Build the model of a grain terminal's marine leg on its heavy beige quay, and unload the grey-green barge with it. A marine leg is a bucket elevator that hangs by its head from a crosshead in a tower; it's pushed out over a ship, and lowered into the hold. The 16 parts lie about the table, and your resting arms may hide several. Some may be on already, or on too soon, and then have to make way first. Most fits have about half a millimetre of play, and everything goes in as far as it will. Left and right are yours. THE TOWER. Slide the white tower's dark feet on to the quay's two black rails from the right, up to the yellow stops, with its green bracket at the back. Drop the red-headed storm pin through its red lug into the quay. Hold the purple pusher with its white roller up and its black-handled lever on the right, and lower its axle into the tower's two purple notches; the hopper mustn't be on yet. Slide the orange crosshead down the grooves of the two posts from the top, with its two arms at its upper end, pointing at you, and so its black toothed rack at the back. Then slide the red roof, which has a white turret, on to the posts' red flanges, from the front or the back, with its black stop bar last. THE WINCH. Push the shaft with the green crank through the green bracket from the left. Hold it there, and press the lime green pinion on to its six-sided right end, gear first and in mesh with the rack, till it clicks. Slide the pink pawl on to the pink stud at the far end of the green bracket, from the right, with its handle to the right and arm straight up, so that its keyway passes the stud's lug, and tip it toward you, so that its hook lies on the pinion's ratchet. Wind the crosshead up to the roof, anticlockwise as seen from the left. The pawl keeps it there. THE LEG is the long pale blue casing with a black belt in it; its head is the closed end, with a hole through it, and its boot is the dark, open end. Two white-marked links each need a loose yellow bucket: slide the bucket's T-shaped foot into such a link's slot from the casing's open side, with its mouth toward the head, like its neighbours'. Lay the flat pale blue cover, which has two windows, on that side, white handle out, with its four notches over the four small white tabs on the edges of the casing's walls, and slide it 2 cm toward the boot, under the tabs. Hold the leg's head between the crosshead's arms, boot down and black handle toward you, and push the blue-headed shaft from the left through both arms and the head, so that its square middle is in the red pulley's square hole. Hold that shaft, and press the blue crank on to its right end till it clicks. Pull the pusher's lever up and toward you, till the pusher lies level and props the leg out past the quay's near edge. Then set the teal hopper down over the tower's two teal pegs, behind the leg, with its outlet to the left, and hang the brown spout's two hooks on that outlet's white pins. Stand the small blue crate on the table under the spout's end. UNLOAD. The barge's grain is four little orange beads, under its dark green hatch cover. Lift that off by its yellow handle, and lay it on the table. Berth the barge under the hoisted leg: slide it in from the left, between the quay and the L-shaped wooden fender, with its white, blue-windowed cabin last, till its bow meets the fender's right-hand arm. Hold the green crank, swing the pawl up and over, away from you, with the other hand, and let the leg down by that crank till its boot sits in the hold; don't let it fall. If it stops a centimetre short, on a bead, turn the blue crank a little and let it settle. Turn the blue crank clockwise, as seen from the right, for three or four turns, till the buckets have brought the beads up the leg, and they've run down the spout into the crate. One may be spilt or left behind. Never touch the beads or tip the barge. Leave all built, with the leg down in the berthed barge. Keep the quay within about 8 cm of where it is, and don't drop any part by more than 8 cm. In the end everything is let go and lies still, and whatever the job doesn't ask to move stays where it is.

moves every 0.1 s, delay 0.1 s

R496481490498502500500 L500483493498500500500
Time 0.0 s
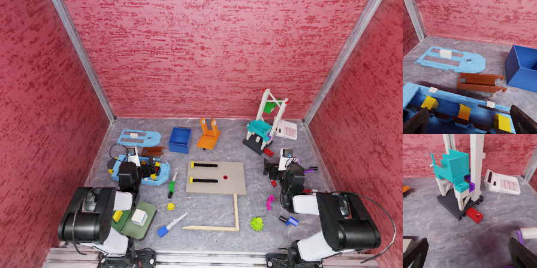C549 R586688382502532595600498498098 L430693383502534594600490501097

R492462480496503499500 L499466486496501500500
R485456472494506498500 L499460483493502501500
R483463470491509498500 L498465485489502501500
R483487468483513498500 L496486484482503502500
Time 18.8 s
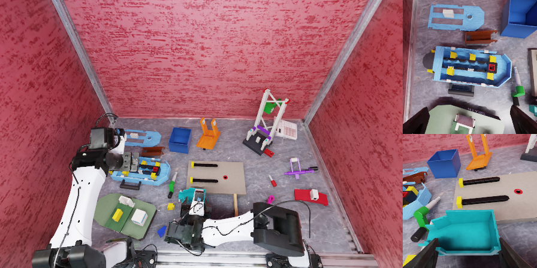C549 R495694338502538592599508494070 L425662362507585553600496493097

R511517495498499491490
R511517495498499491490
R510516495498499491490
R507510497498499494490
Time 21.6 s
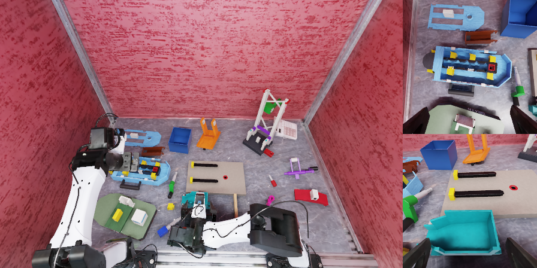C549 R498699337504540591600500496091 L425662362507585553600496493097

R498499501
hold
R500495487
R500489474
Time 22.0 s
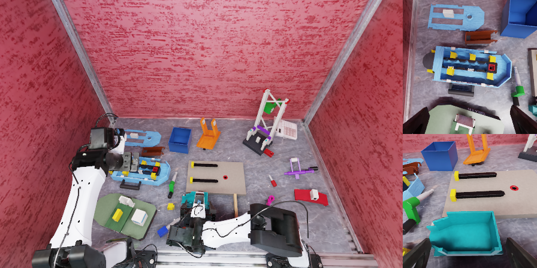C549 R497698337504540591600501495091 L425662362507585553600496493097

R506484474500499500500
R516481481499498499500
R530481504499499499500
R537483521498500499500
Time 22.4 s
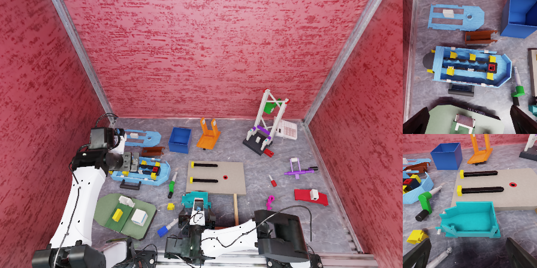C549 R497692329500541591600504498091 L425662362507585553600496493097

R537488529496499499500
R522497521496497498500
R516503520496498498500
R515508523497499497500
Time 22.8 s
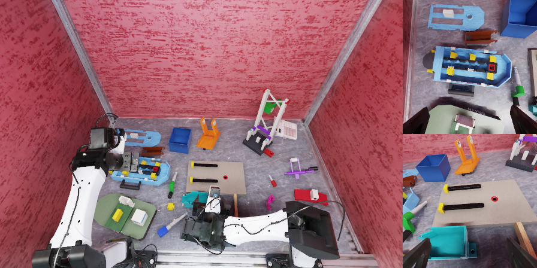C549 R510685337503542591600505494091 L425662362507585553600496493097

R522510530497501497500
R527509536497504497500
R523508535498505498500
R520510534498505499500
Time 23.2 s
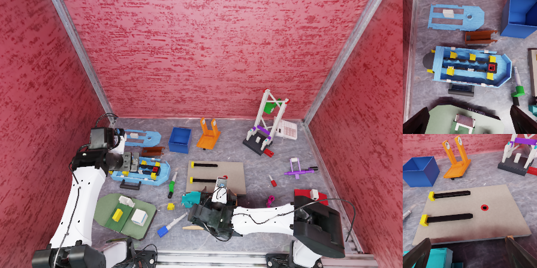C549 R518686348509543590599503488091 L425662362507585553600496493097

R513511522498502498500
R515513523498503498460
R516513526498504498460
R521516532498506497460
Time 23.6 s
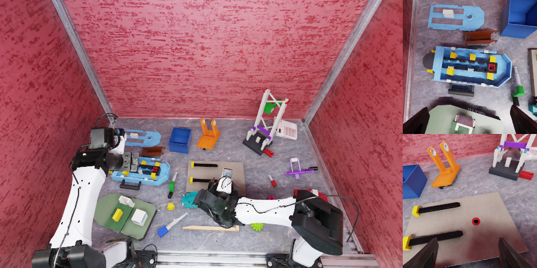C549 R524686357516543589598504480063 L425662362507585553600496493097

R517517525498504497478
R515519524497503496488
R516518527497504497500
R520520533497506497500
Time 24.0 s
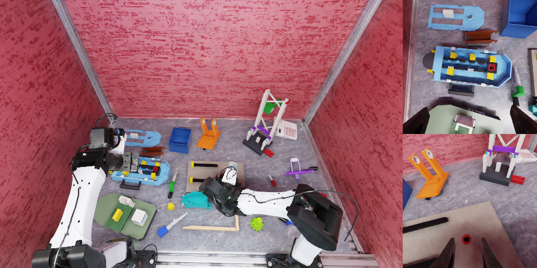C549 R531687366525542587596503471031 L425662362507585553600496493097

R515517527497504498500
R511513528498503499500
R511511531499503499500
R514512537499505499500
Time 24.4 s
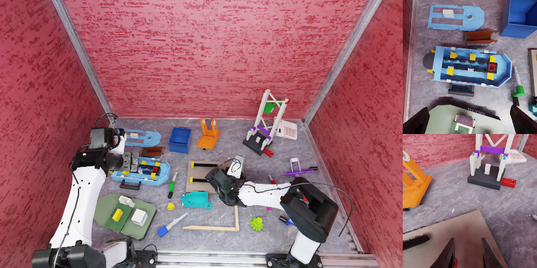C549 R539690375534543584593500463031 L425662362507585553600496493097

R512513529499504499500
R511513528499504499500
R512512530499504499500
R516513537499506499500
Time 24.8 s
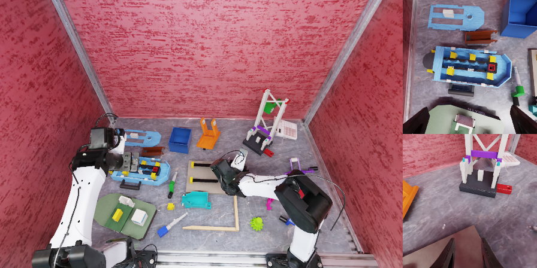C549 R545692384541542581589500455031 L425662362507585553600496493097

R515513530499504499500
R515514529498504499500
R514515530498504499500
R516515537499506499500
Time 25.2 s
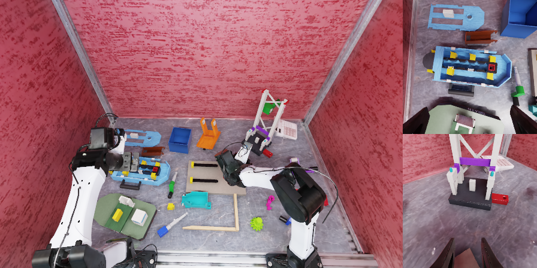C549 R552693393549541577585499447031 L425662362507585553600496493097

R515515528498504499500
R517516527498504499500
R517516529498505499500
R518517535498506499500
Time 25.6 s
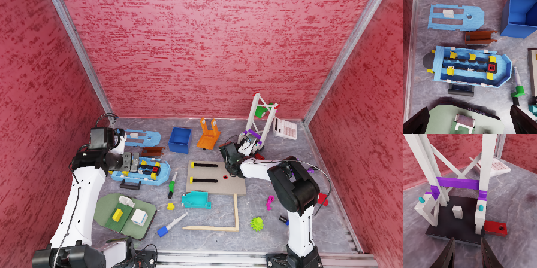C549 R559693403555540573580500440031 L425662362507585553600496493097

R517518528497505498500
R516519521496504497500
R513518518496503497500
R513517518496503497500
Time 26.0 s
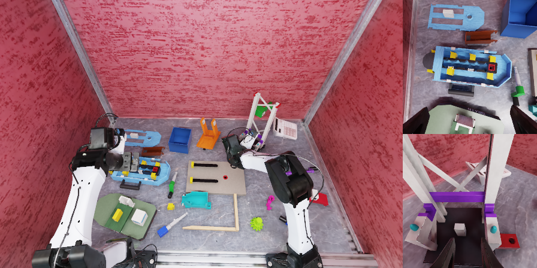C549 R564694412560540570576501434031 L425662362507585553600496493097

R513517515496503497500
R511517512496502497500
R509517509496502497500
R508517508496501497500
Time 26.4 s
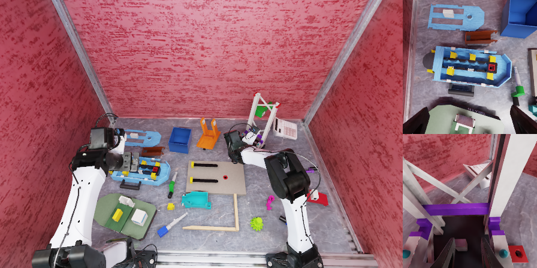C549 R567695417563540567573501432031 L425662362507585553600496493097

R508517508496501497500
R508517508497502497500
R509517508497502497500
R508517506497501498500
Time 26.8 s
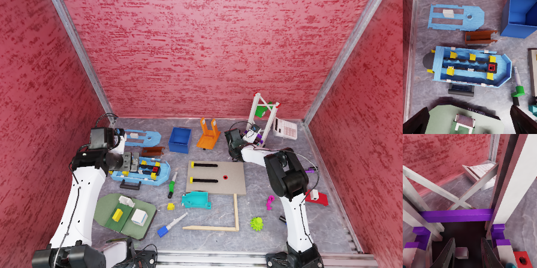C549 R568695419564540566572500430031 L425662362507585553600496493097

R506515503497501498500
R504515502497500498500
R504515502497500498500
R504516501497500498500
